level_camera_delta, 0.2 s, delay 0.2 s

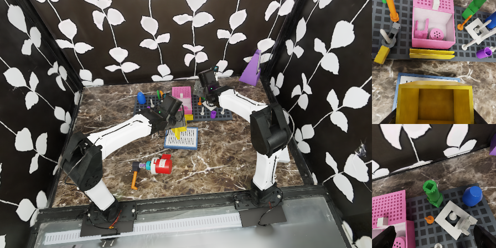R 100 710 673, 2 62 78, 98 16 -15, 90. L -55 727 500, 22 78 58, 96 -27 1, 64. Camera 880, -1 84 55, 100 1 0

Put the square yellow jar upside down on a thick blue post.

R493474451511495534500 L500461503507507460459
